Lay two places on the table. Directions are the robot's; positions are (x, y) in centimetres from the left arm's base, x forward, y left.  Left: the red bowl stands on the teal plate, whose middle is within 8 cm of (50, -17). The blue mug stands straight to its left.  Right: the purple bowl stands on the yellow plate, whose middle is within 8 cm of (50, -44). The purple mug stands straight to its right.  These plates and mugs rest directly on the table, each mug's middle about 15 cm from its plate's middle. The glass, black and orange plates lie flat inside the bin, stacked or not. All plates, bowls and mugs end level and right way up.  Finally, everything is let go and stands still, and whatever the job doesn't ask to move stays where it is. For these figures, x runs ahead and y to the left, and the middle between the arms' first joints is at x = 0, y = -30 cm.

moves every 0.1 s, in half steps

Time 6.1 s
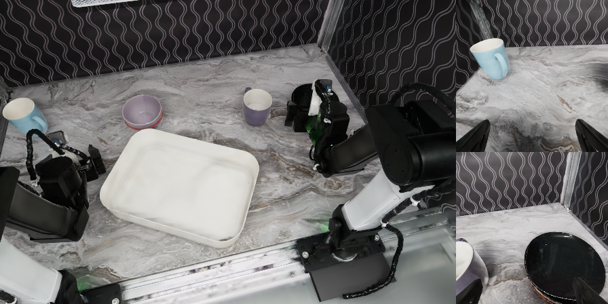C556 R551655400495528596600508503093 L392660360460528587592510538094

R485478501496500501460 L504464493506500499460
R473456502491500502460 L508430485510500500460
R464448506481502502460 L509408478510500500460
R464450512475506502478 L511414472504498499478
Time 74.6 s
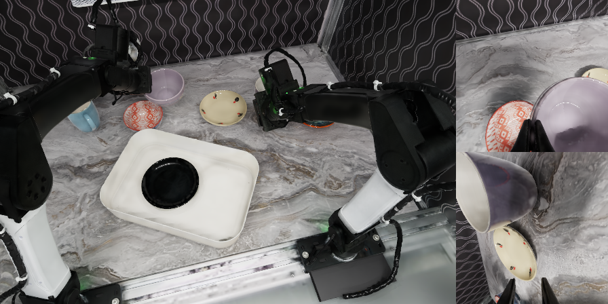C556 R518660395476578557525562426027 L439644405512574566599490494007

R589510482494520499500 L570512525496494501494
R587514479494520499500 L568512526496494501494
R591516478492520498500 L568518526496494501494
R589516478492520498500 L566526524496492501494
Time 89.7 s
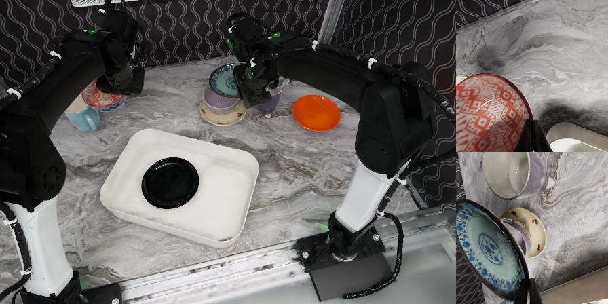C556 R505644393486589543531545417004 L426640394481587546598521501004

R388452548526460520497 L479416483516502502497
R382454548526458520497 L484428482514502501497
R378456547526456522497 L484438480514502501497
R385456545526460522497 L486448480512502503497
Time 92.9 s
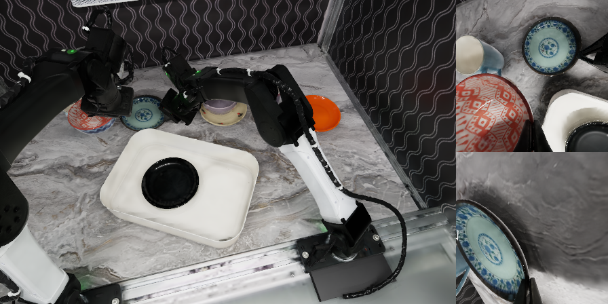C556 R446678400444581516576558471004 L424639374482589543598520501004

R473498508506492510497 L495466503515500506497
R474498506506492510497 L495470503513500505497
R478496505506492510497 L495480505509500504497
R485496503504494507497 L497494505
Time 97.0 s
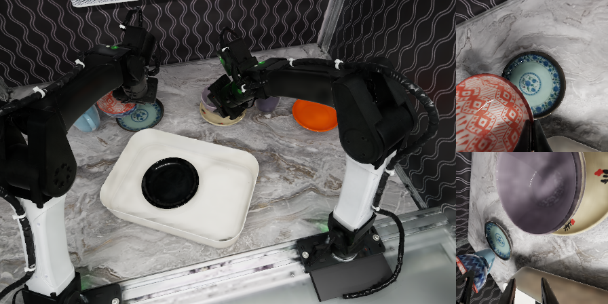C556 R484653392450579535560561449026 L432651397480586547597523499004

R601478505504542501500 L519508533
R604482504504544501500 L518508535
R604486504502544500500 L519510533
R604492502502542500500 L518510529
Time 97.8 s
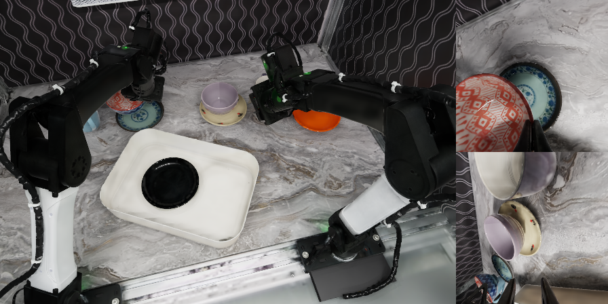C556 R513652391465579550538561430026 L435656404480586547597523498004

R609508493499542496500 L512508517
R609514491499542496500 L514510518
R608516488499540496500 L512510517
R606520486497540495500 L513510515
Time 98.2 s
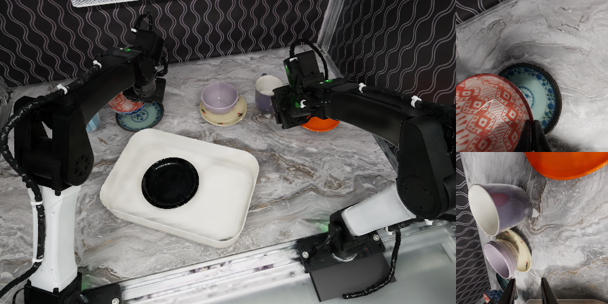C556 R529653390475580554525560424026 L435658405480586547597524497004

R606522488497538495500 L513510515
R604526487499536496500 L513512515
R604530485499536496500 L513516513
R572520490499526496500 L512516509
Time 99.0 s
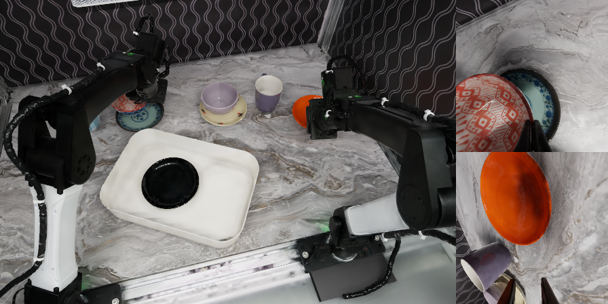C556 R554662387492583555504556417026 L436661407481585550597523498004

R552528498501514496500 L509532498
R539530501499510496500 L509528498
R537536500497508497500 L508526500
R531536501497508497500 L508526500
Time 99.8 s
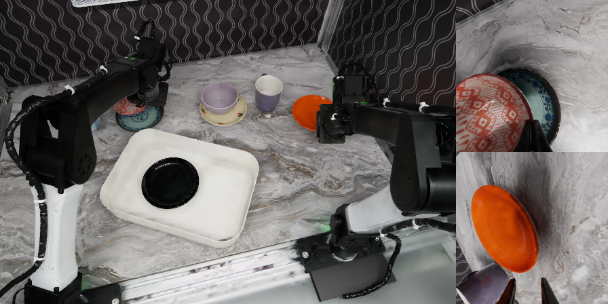C556 R563668388497584555498555416026 L436664407481585550597523498004

R514526503499504498500 L507530497
R514526503 L507532497
R512520501 L507528496
R513514497 L507522497
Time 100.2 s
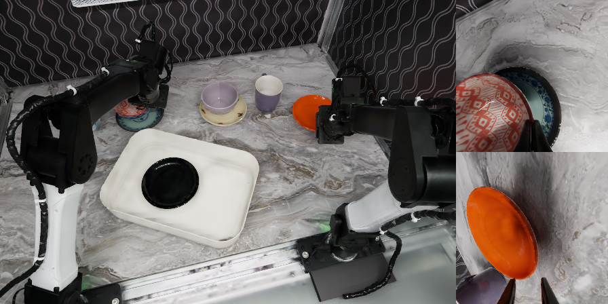C556 R563671389497584554498554416026 L436665407481585550597523498004

R512512494 L509518498
R512512493 L509516498
R510512492 L509516498
R510512492 L509516498
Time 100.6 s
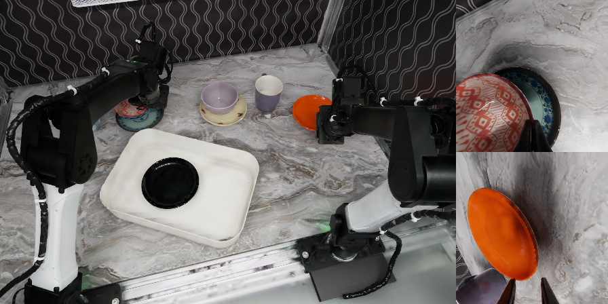C556 R563671389498584555498555416026 L436666407481585550597523498004

R510510494 L507516497
R507506497 L505512497
R504502499 L500506498
hold
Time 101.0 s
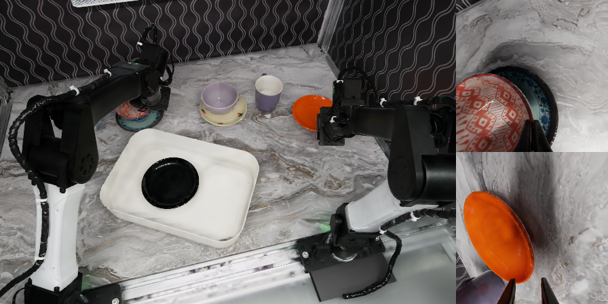C556 R564672389498584554497554416026 L437668407482585549598522497004

hold
hold
R505512497498502500500
R505522495
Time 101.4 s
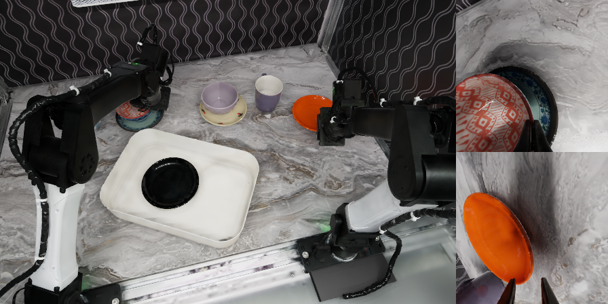C556 R564673388499584554497554416026 L437668407483585549598522497004

R505526495496502499500
R505522497
R504512501
R502508509
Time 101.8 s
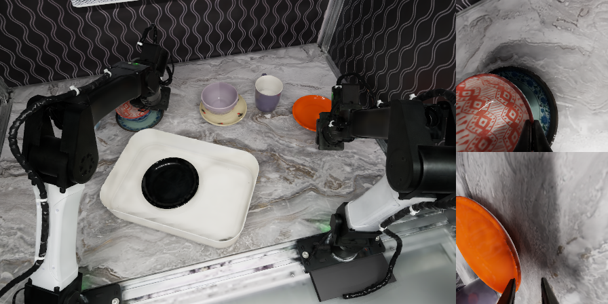C556 R565677387499585552497552415026 L437668407483585549598522497004

R501508513
R502508519504500501500
R502502519
R500496516506500499500
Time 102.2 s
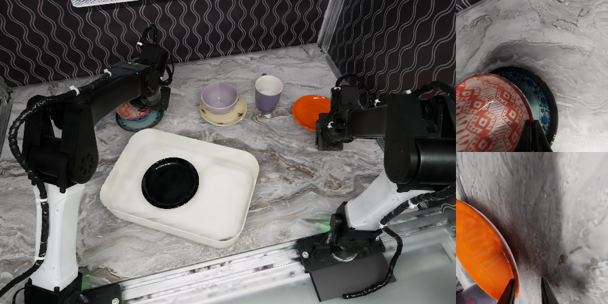C556 R565679388500585552497552415026 L437668407483585549598522497004

R499494512
R498494510
R499496506
R499496506
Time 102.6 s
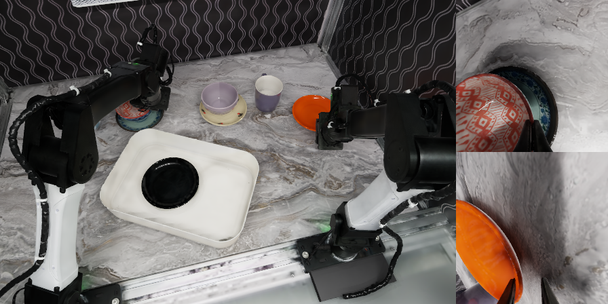C556 R565678389500584554497554416026 L437668407483585549598522497004

R499496504
R497498503
R497498503
R499498504
R501496504
R501496504
R499496504
R499496504
R499496504
R501496504502500500473
R501496504502502500473
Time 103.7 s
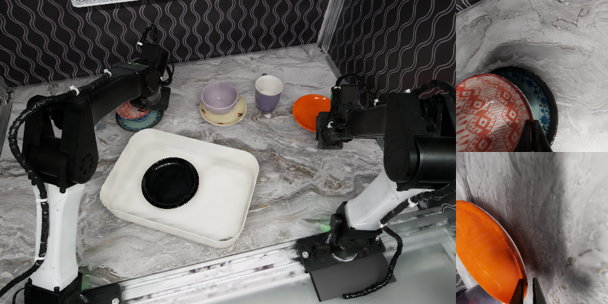C556 R565678390500584554497554416007 L437668407483585549598522497004

R500498500500500500491
hold
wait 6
R500470500504500501497 L500500498500500500529
R498440501508500500497 L502500499500500500529
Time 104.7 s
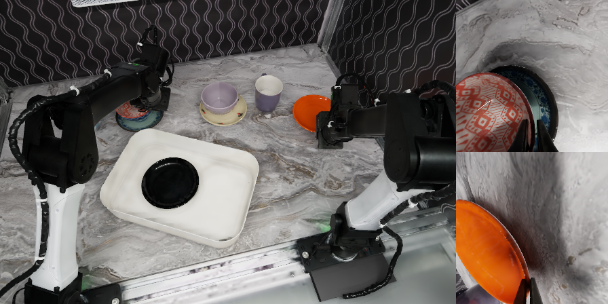C556 R565677389500585553497553415004 L437668407482586549597522496021

R497436505510498500497 L502498500500500500520
R487420501514494501497 L503490507
R477414493514490501497 L503490507
R476430488512488501497 L503490507
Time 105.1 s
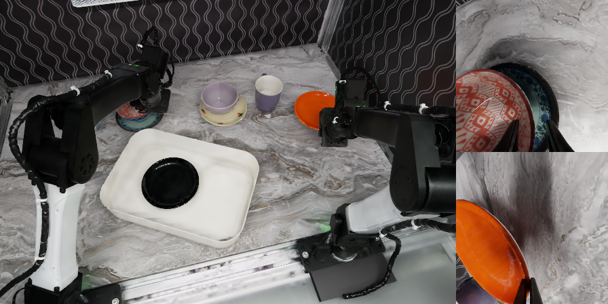C556 R564669386499584554498554416004 L437669406482586548597522496031

R464432479512484501497 L503484507
R457436471510482502497 L504478507
R449432461510478502497 L505474505
R447432455510476502497 L506476501
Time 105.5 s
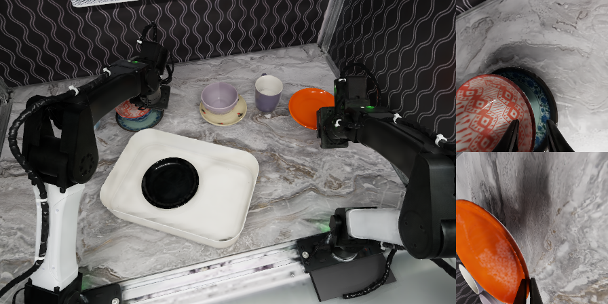C556 R559660379495583556505556417004 L437666407483585549598522497031

R445436452509476504497 L507478497
R442442449507474504497 L507478497
R438444448507474504497 L507474497
R436446450507474506497 L505470497
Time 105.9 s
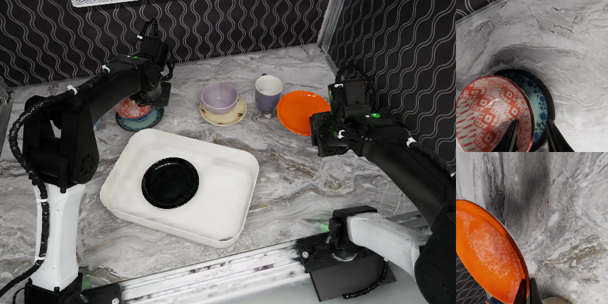C556 R550654369487582555517557419004 L438663407483585549597522496031

R437444452509476506497 L505468497
R436448456509478506497 L499458494
R434450458509480506497 L496448493502496500500
R433452460509480506497 L492440490504494499500
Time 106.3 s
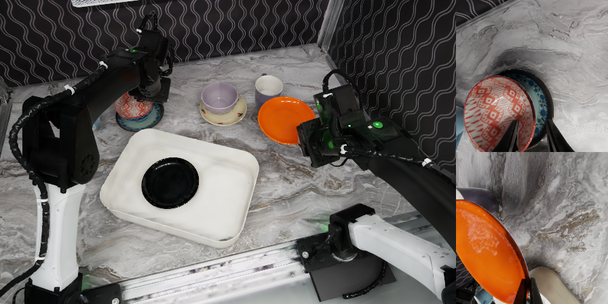C556 R538649358477582552531557424004 L438659407483586549597522496031

R433458464508482508497 L481428483506492499500
R430462467508484508497 L472410479509490498500
R429466471508486508497 L466398478513490499500
R426472474508488508497 L458406476511488498500
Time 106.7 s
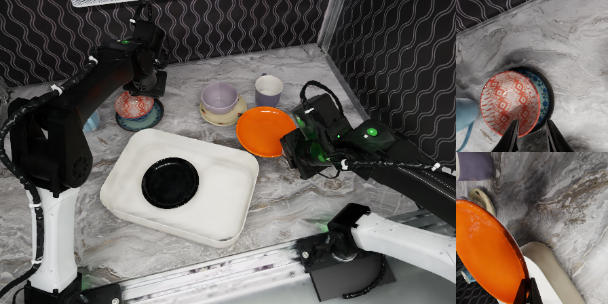C556 R527647349469583547543556429004 L437649404483585550598521498031

R423476480508488508497 L447426473508486500500
R418482483506488508497 L439446469501486502500
R441480498508498508497 L451472474499488504500
R434476501511498513497 L453476471497488503500
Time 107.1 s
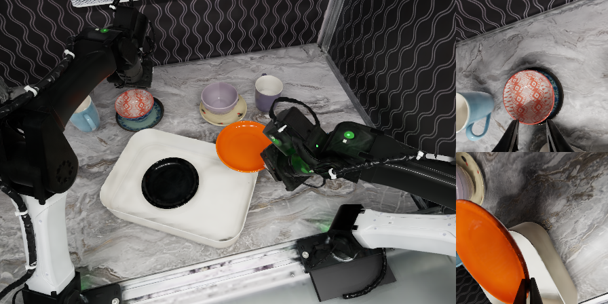C556 R517649342468586541554552433004 L431641402482583552598520503031

R424472501512494517497 L451472466497488503500
R405470494514488520497 L443462462500486502500
R393476493513484522497 L435450462501484502500
R390480497513486522497 L435446460501484502500
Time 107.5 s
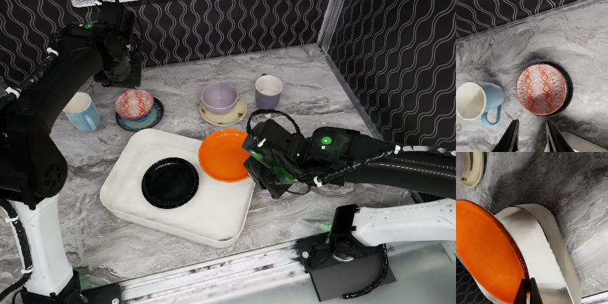C556 R507652337464586537561552440004 L424636398479584551598520507031

R389484499513486524497 L439450461501484502500
R388488503513486524497 L440458459499484504500
R386490504511486525497 L440460459497484503500
R384492506511486525497 L438464459497484503500
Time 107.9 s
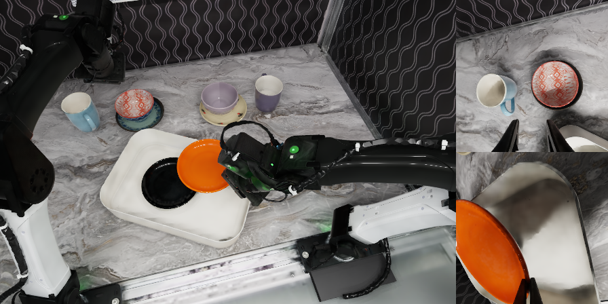C556 R495657334461585534566552446004 L417630393477584549597520513031

R382496503511484525497 L438464459497484503500
R381500501511482525497 L439458461497484503500
R385502498508482527497 L443458464499486504500
R407488501508486527497 L457464473499488504500
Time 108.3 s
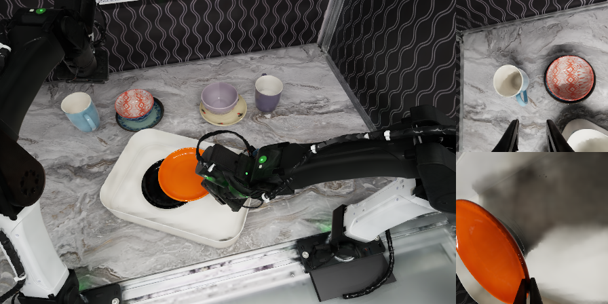C556 R484664333458585532570553452004 L409626389474585546596520518031

R421486502506488526497 L455464473499490504500
R432484502506490526497 L455462473501490504500
R438494502505490522497 L453464473501490504500
R449492500504492519497 L462468477501492502500
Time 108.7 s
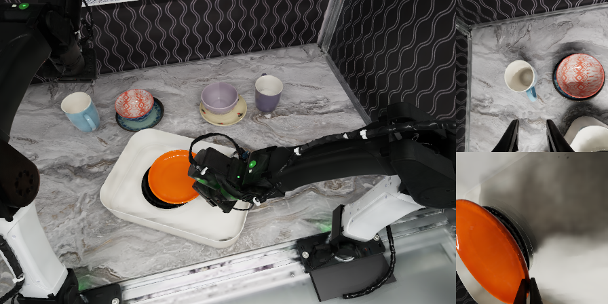C556 R478666333454583531570556455004 L404624386471586543595521522031

R459494499504494517497 L471472483501494502500
R466496498504496517497 L478476487
R469502499503496515497 L480478489
R476508498503496513497 L480478489501498502500
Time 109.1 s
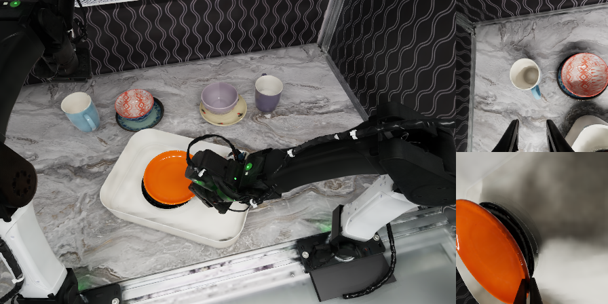C556 R476667333451581531569558456004 L402623384471586542595521523031

R482512498503496513497 L480478489
R482512498503496513497 L482478490501498502500
R480510499501498513497 L482478490
R478502499501498513497 L486478490
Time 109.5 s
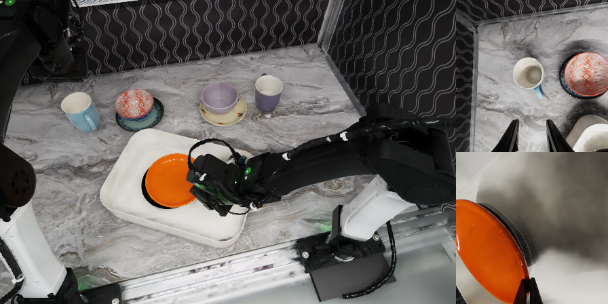C556 R476671333451581531569558457004 L400622384470586541595521524031

R480494499501498513497 L487482493
R482492500501498513497 L491484494
R484492498502498511497 L491484494
R484494498502498511497 L491484494
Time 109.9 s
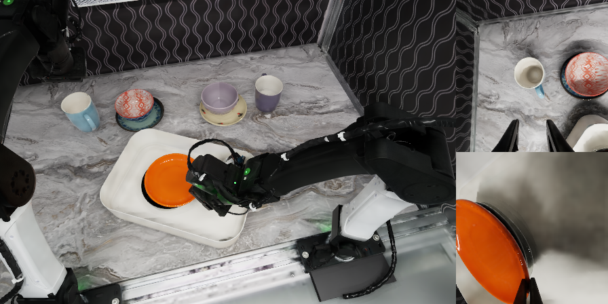C556 R475671333451581531569559457004 L400622384470586541595522524031

R484494498502498511497 L491484494
R484494498502498511497 L493484494
R486494499502498509497 L495486497
R490494498501498506497 L498490500
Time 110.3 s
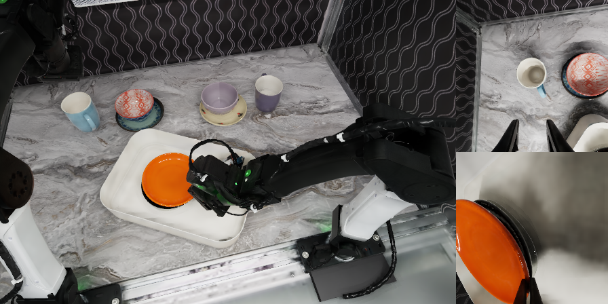C556 R474670333447579532566561457004 L399620383470585542595522524031

R494496499
hold
hold
hold
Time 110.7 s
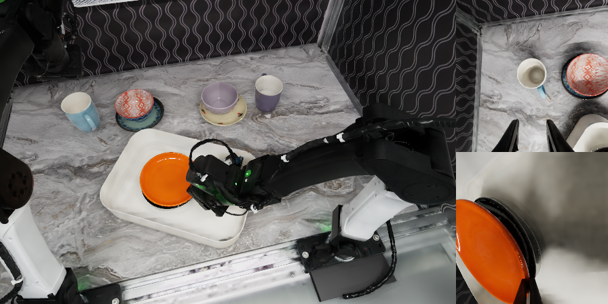C556 R473669333446578531566562458004 L399620383470585542595522524031

hold
R502502500500500498522
R500500502500500498522
R502502500500500498516
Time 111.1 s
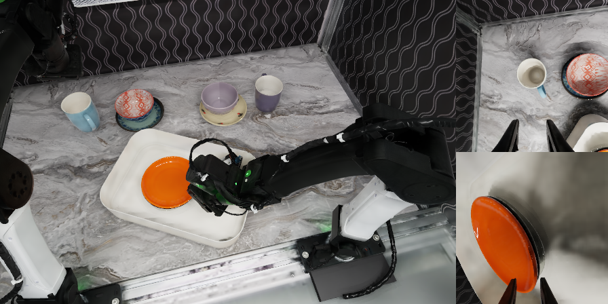C556 R472669333445577532565564458024 L399620383470585542595522524031

R506506499
R506506499
R506506499
R509482498500500500500
R509458498501500504500
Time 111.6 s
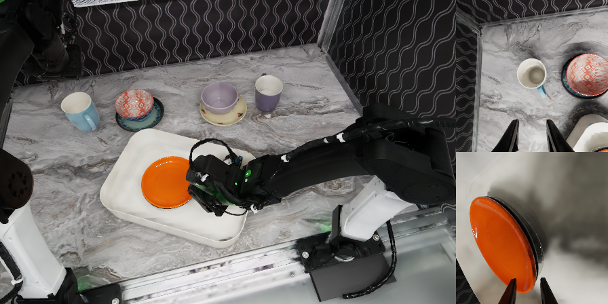C556 R473669333445577532565563458025 L399619383470585543595522524031

R512440494
R512430493503500507500
R519432490
R527436488
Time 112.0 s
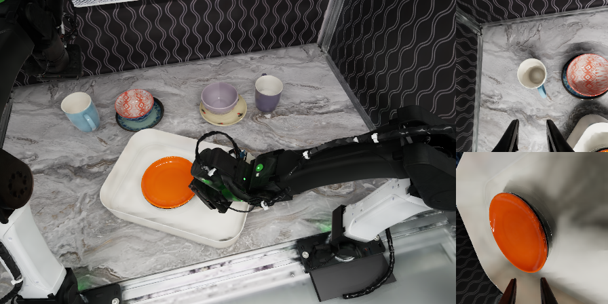C556 R474659332442575532563566460025 L399619383469585543595522524031

R548446487499502498500
R563452484499504496500
R552470490499504494500
R554482488498504491500
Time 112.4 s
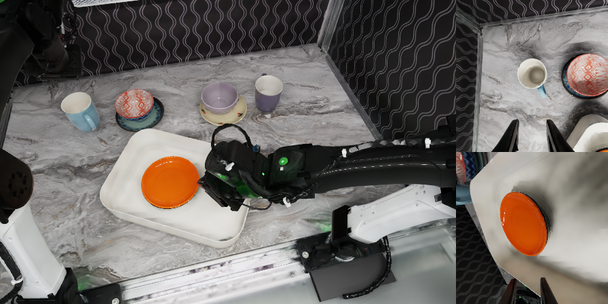C556 R481651329441574531563567461025 L399619383469585543594522524031

R556494489496506489500
R556490489498506491500
R552486490497506495500
R542496496497506493500
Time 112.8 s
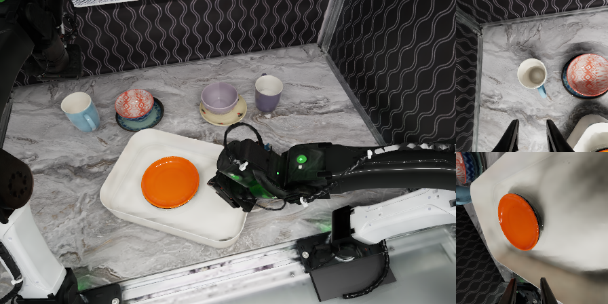C556 R487647327442575531564566460025 L399619383469585543594522524031

R538504497498506491500
R533506498498506491500
R531502497499506494500
R530498497499506496500
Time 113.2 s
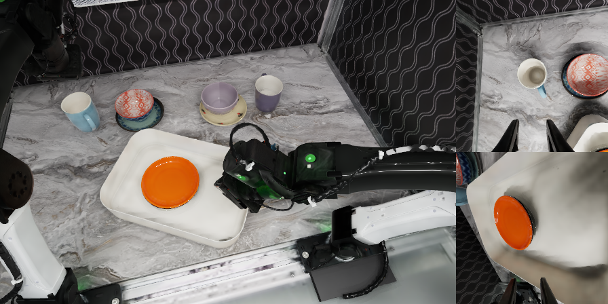C556 R490647326444577531566564460025 L399619383469585543594522524031

R530498497499506496500
R529500499499506496500
R523500499499506496500
R518502502499506498500
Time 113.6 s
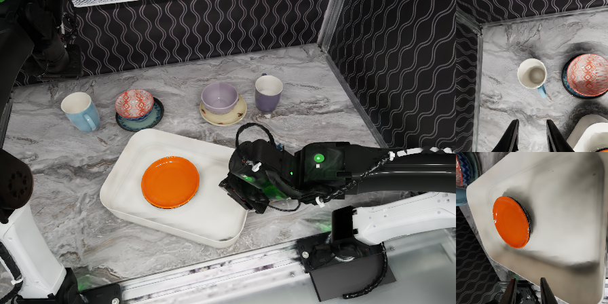C556 R493646325445578530567563460025 L399619383469585543594522524031

R514504503499506498500
R510502502498506500500
R510502502498506500500
R509502504
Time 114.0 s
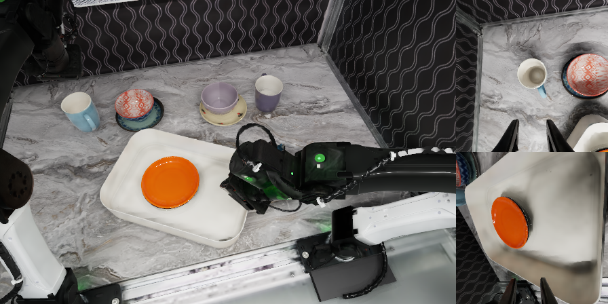C556 R493646325445578530567563459025 L399619383469585543594522524031

R507502504
R505504503
R504504501
R504504501
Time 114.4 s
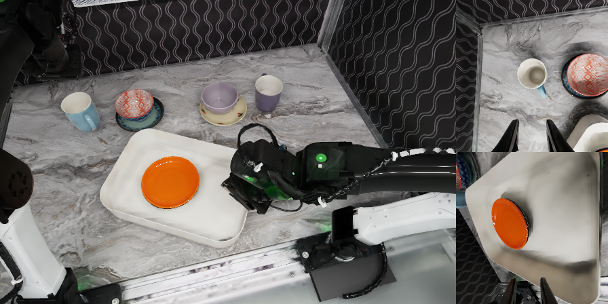C556 R494646325446578531566562458025 L399619383469585543594522524031

R503504503
R502502500
hold
hold
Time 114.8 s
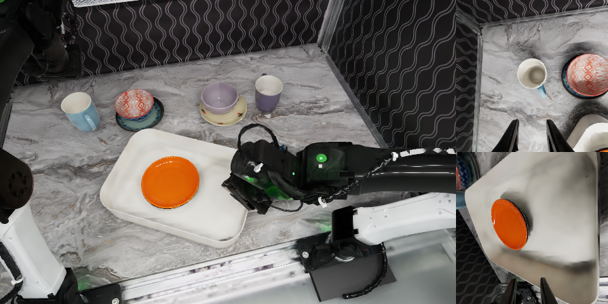C556 R494647325446578531566562458025 L399619383469585542594522524031

hold
hold
hold
hold
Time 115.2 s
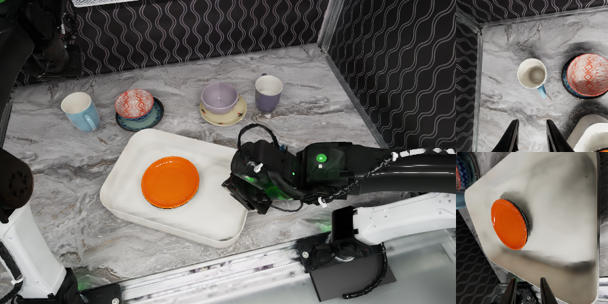C556 R494647325446578531566562458025 L399620383469585542594522524031

hold
hold
hold
hold
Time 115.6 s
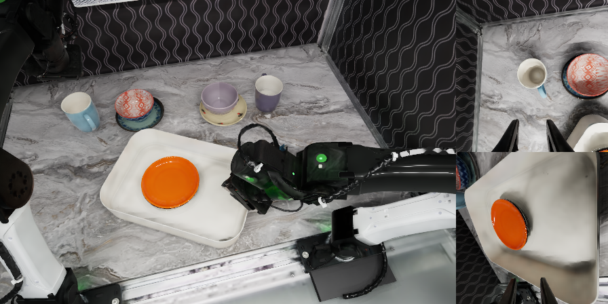C556 R494647325446578531566562458025 L399620383469585542594522524031

done
